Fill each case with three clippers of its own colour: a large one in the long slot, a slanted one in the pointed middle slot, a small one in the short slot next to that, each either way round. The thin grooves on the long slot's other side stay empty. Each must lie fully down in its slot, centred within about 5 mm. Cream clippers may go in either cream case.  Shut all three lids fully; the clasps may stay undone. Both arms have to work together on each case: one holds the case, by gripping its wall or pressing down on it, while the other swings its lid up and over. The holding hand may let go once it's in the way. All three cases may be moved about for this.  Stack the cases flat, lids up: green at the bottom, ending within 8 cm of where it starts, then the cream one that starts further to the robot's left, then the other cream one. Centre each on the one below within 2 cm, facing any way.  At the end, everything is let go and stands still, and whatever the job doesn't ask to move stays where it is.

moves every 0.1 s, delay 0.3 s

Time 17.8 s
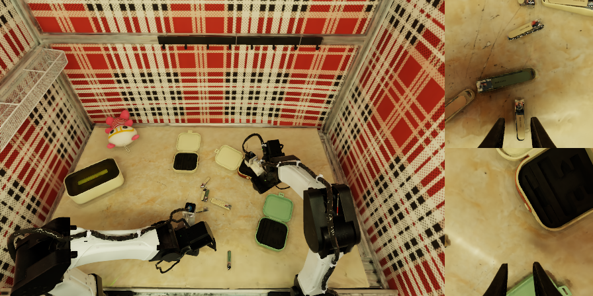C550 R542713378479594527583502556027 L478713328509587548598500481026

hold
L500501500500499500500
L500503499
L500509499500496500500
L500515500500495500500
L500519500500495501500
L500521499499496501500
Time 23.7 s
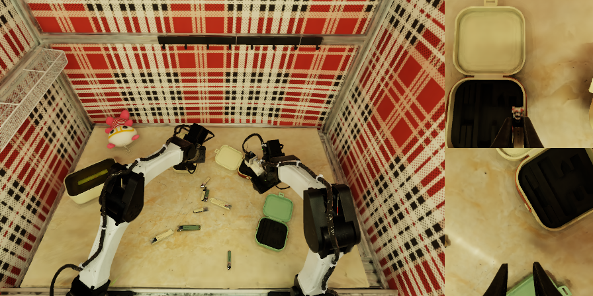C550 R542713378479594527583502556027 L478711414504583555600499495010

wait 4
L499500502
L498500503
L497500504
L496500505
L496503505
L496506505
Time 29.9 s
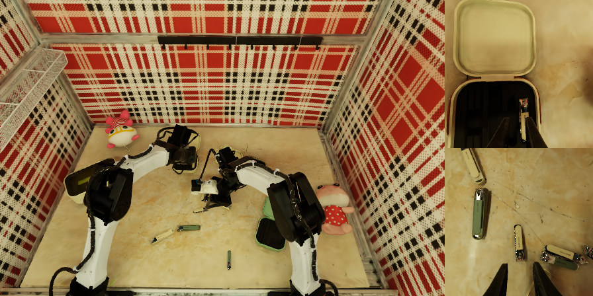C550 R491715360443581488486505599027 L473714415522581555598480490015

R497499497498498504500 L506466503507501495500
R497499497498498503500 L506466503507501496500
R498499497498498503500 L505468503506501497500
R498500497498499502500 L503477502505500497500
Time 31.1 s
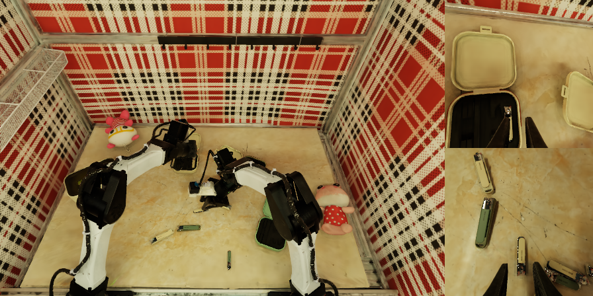C550 R488715359439577485479503598027 L476704417530573561595473486015

L500505500
L499504500
L500504500
L500504500
L500504500
L499504500
L500504500
L500504499
L500504500
L500503500
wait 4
R501502501
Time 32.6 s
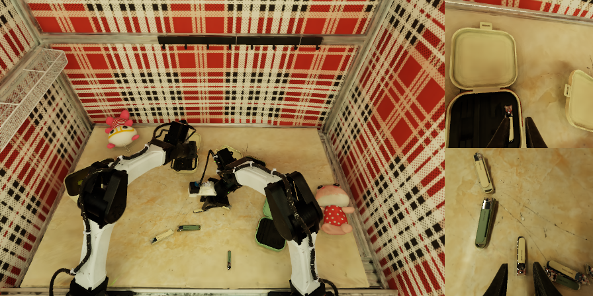C550 R488715359439577485479503598027 L476705416529574560595473486015

R502504502
R502509503
R503514503
R501515502
R501515501
R501514499
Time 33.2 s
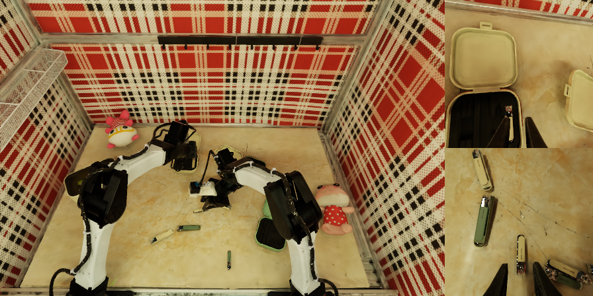C550 R489716359439578484480504598027 L476705416529574560595473486015

R501515497
R502513497
R501510497
R501507497
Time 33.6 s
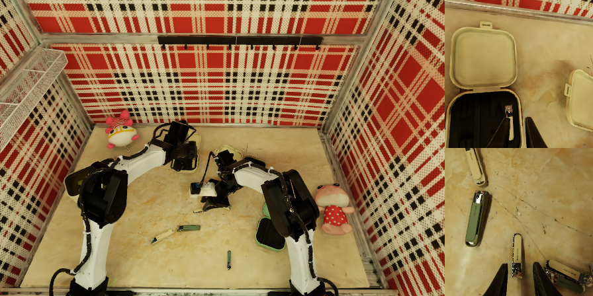C550 R489720361439578485480503598027 L475705416529574560595473486015

R502506496
R502506496
R502506495
R502504496
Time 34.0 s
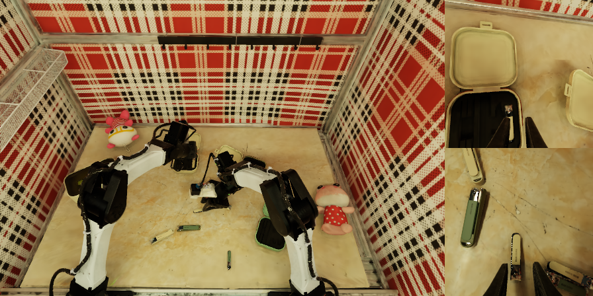C550 R488721361439578485480503598027 L475705416529574560595473486015

R501502498
hold
hold
hold
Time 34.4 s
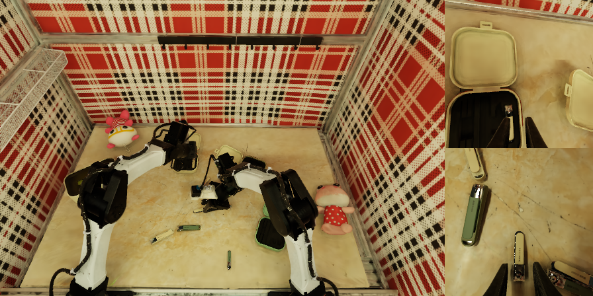C550 R489722360439578485480503598027 L475705416529574560595473486015

hold
R500501499
R500503500
R500503500
R499503500
R500502500
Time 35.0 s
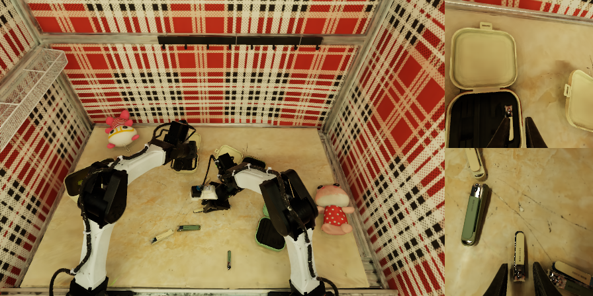C550 R489723360439578485479503598027 L476705416529574560595473486015

hold
R500501500500500500474
R500501500499500500474
R500501500499500500490
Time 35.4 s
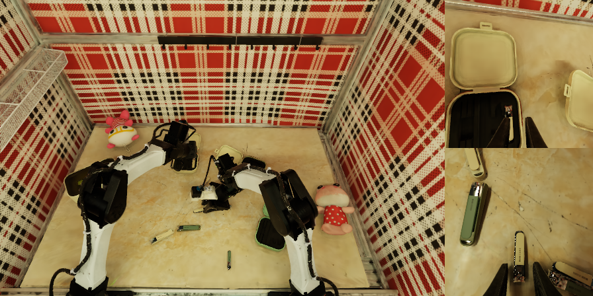C550 R489723360439578485479503598027 L476705416529574560595473486015

R500501499499500500490
R500501499500500500490
R500500500
R500499499
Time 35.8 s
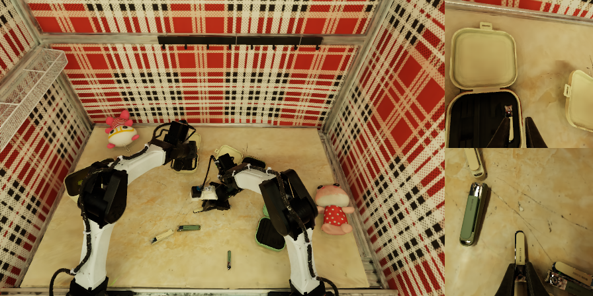C550 R489723360439578485479503598011 L476705416529574560595473486015

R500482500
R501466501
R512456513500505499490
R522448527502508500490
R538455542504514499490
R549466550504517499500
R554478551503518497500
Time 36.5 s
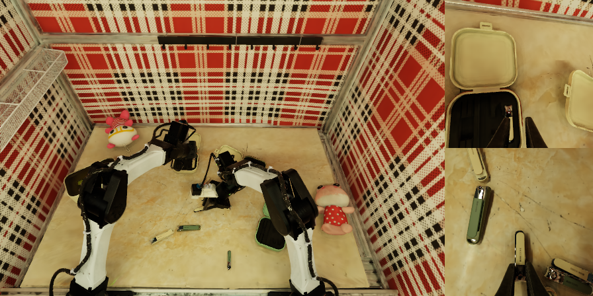C550 R491720361439578483481506598006 L476705416529574560595473486015

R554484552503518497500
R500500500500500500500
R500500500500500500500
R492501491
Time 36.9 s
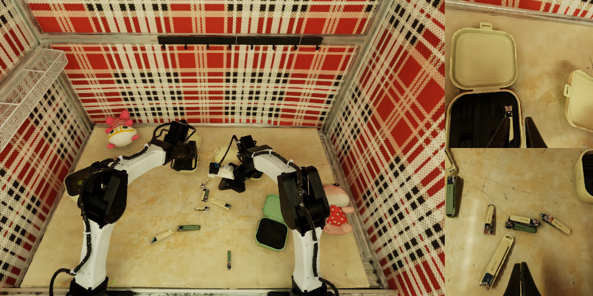C550 R507711377438578497500504600000 L476705416529574560595473486015

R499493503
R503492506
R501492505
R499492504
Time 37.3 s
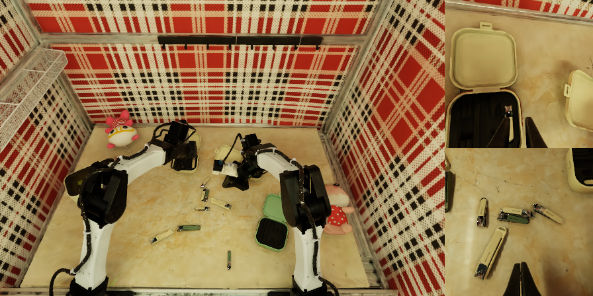C550 R509713378438579497502506600000 L476705416529574560595473486015

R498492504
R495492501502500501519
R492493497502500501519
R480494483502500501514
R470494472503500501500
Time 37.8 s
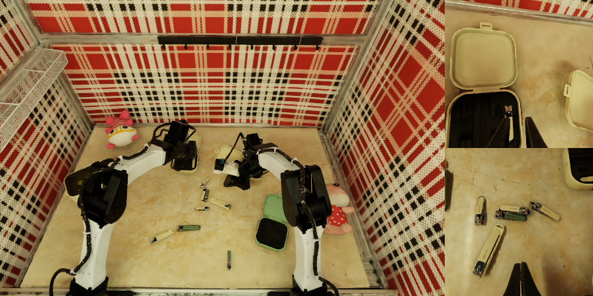C550 R510713379438579498503505600003 L476705416529574560595473486015

R459494460503500501500
R455492461505501502500
R466494476506503502500
R477499487505505502500
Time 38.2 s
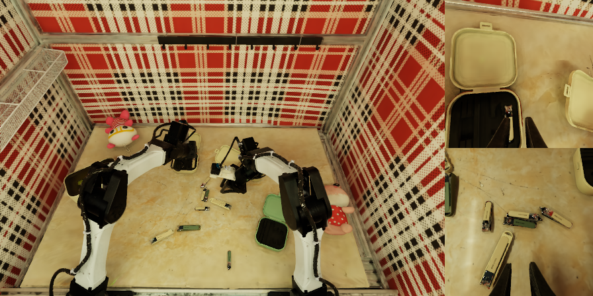C550 R504714372438578496501506600019 L476705416529574560595473486015

R488499499505505501500
R496498505504506500500
R498494506505504501500
R500494505504503501500
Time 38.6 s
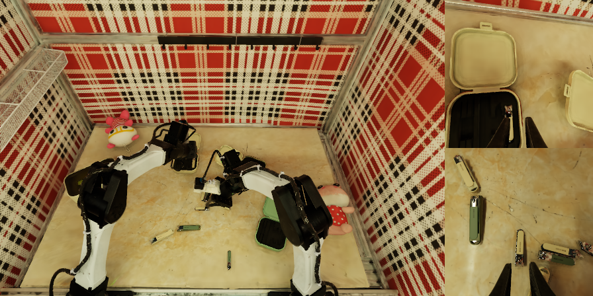C550 R492715361437578495498505600019 L476705416529574560595473486015

R501494503503503500500
R501494501503502500500
R500494501503502500500
R501494501503502500500
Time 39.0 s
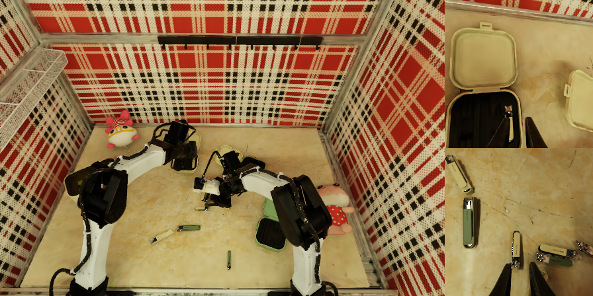C550 R492716362437577498500504600019 L476705416529574560595473486015

R500495502
R500497501
hold
hold
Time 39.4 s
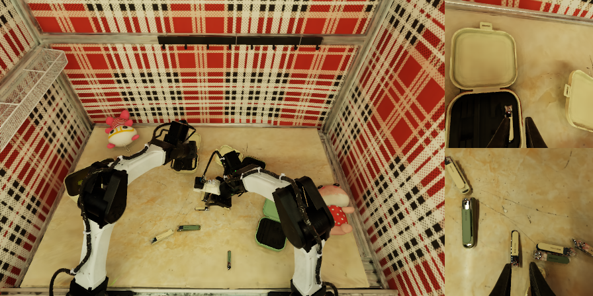C550 R492714363437578500503502600019 L476705416529574560595473486015

hold
hold
hold
R498501498499499500508
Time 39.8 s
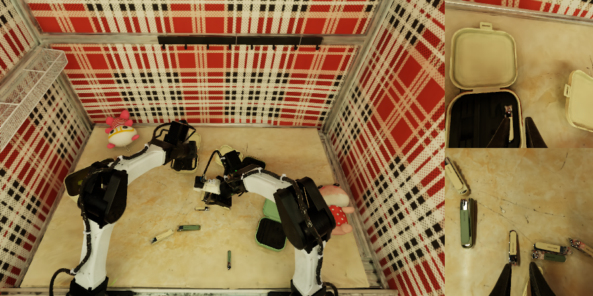C550 R492714363437578502503501600019 L476705416529574560595473486015

R498502497499499500508
R495507495498498500500
R493512492497497499500
R493516492497497499500
R495520493497498499500
R498520495496499499500
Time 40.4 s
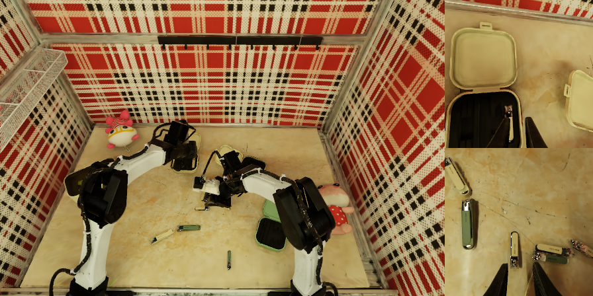C550 R491714362437578501502501600026 L476705416529574560595473486015

R500518497496499499500
R500514499497500499500
R499512499
R500512499497500499500
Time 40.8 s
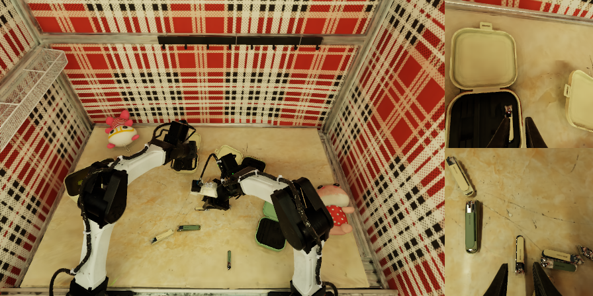C550 R490716361437578499500501600026 L476705416529574560595473486015

R500512498497499499500
R500511498497499499500
R500506498
hold
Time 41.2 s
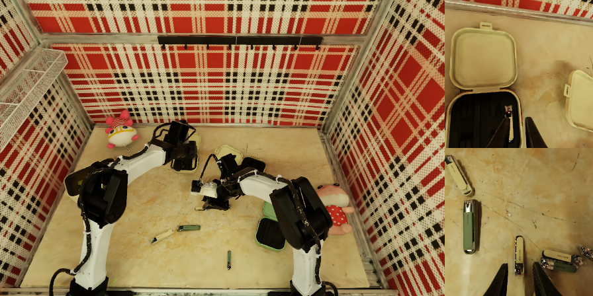C550 R490717361437578499500501600026 L476705416529574560595473486015

R499498500
R499498500
R499498500
R499498500
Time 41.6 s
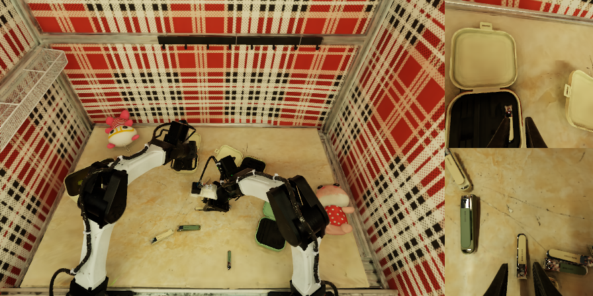C550 R490720360438579497500504600026 L476705416529574560595473486015

R499498500
hold
hold
hold
hold
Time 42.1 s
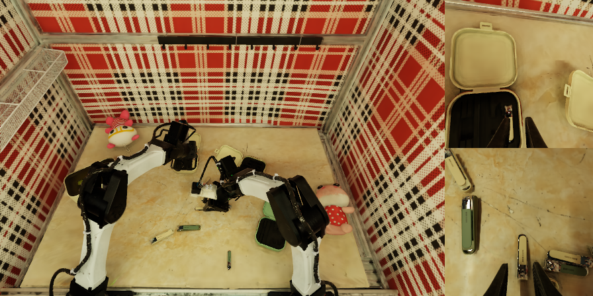C550 R490719360438578497500504600026 L476705416529574560595473486015

hold
R500498501
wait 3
R500500502500501501495
R501501503501501501495
R501503504
R502505505
R501508504
R501511503
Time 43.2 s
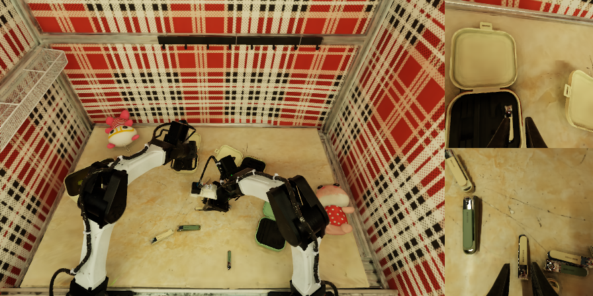C550 R490719360438578497500504600022 L476705416529574560595473486015

R501513502
R502514502
R502513501
R503512499
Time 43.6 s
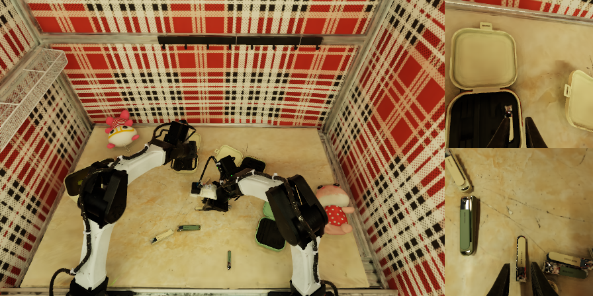C550 R489720361437578497499503600022 L476705416529574560595473486015

R504511498
R504510498
R504510497
R505510497
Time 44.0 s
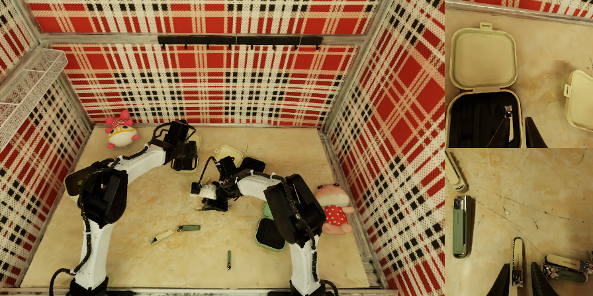C550 R489721362437577498499502600022 L476705416529574560595473486015

R505510497
R504508497
R503505499
hold
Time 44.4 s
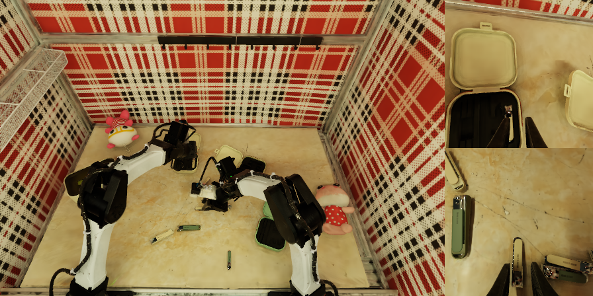C550 R489722361437577498499502600022 L476705416529574560595473486015

hold
hold
hold
hold
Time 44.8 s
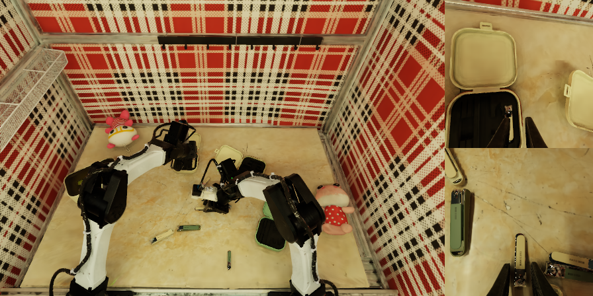C550 R490724361437578498500503600022 L476705416529574560595473486015

hold
R500501500
R500501500500500500478
R500501500500500500478
R500501500500500500490
R500501500500500500490
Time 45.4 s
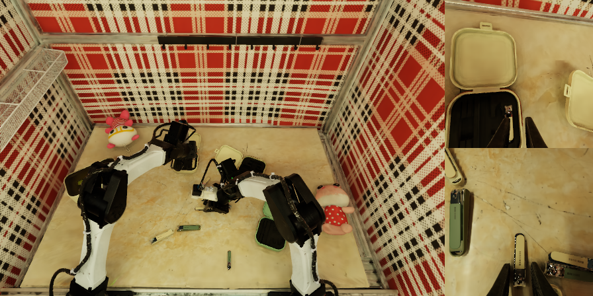C550 R490724361437578498500503600017 L476705416529574560595473486015

R500501500500500500490
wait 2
R500497500
R500494500
R503475502500501499490
R506457505
R521453522500505499490
R534452539503509499490
R549464552503512499490
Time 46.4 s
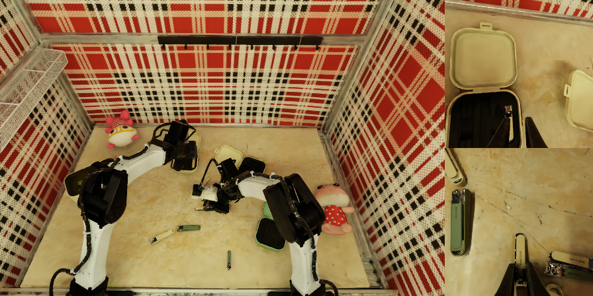C550 R490723361438578496500505600012 L476705416529574560595473486015

R557477554501513497490
R557485555500512497490
R556494554499511496490
R557499552498511496490
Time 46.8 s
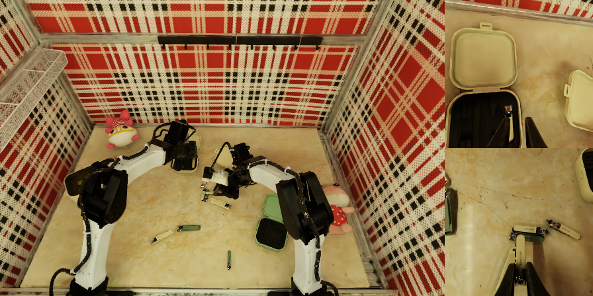C550 R502713374438578505512503599012 L476705416529574560595473486015

R557497551498511496490
R556497552498511496490
R555499552498512495490
R543505538497509495490
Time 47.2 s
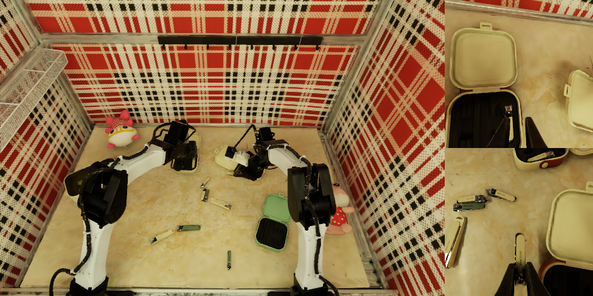C550 R522712394441579514527503596012 L476705416529574560595473486015

R532510524496507496490
R516508508496503497490
R506504501498501497490
R500498499
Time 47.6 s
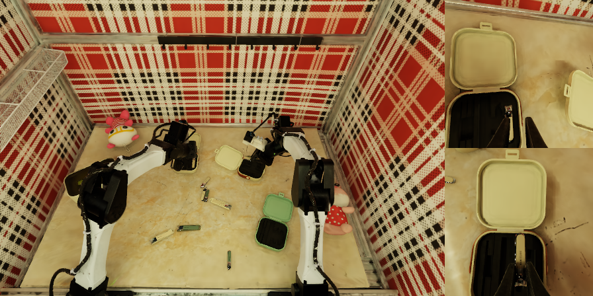C550 R541714412445580522540502592012 L476705416529574560595473486015

R499494500
R499494500
R498494500
R498494500
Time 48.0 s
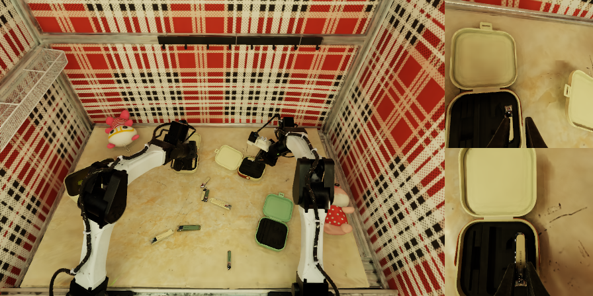C550 R544717413446581521542505591012 L476705416529574560595473486015

R498493501
R499493501
R500493502
R501494502
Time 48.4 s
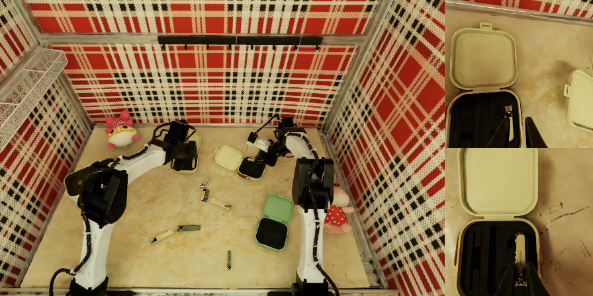C550 R544718412447582520542505591012 L476705416529574560595473486015

R501494502
R500494502
R500495501
R500496501
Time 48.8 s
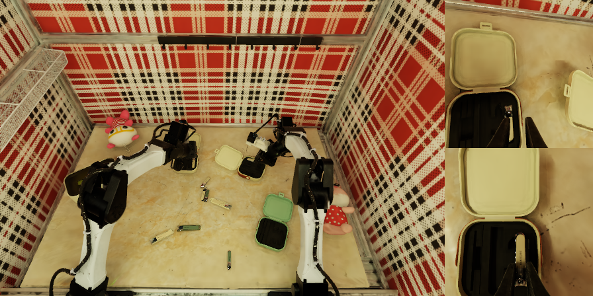C550 R544717412448583520542504591012 L476705416529574560595473486015

R500496501
R500496501
R500497501
R500497501
R500497500
R500498500
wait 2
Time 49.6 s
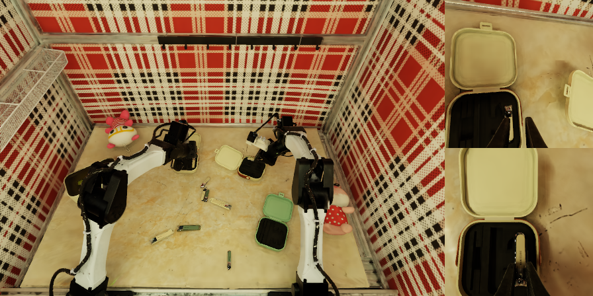C550 R544716413448583521542504591012 L476705416529574560595473486015

hold
R500502500
R500502500
R500502500
